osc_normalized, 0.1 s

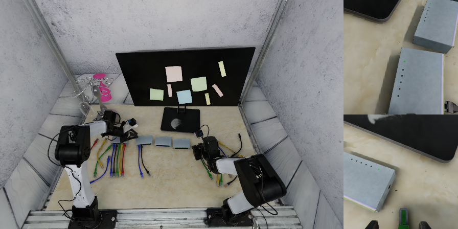R 344 -192 55, 73 28 -62, 35 -94 -1, 35. L 429 168 56, 21 -75 -63, -96 -28 1, 14. Camera -146 -47 877, 67 -1 -74, -1 -100 -1

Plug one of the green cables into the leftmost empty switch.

[0.003, 0.004, -0.017, 0.000, 0.000, 0.000, 0.17, 0.000, 0.000, 0.000, 0.000, 0.000, 0.000, 0.67]
